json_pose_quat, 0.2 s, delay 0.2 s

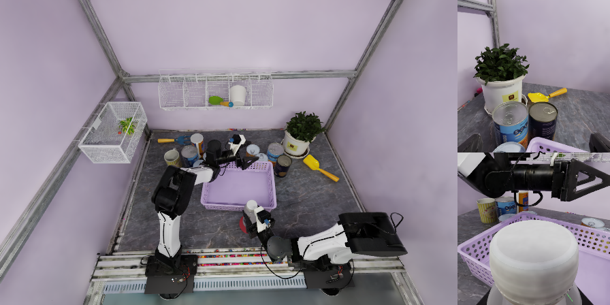R 161 -12 153, 91 41 -6, 42 -91 2, 55. L 414 -38 215, 24 -97 2, -97 -24 1, 88. Camera -120 78 876, 62 -1 -78, -2 -100 0
{"right": {"position": [0.161, -0.012, 0.153], "rotation": [0.138, -0.711, -0.162, -0.670], "gripper": 0.055}, "left": {"position": [0.414, -0.038, 0.215], "rotation": [0.443, 0.555, -0.427, 0.560], "gripper": 0.088}}

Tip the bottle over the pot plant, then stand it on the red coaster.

{"right": {"position": [0.163, -0.016, 0.154], "rotation": [0.134, -0.712, -0.151, -0.672], "gripper": 0.014}, "left": {"gripper": 0.089}}
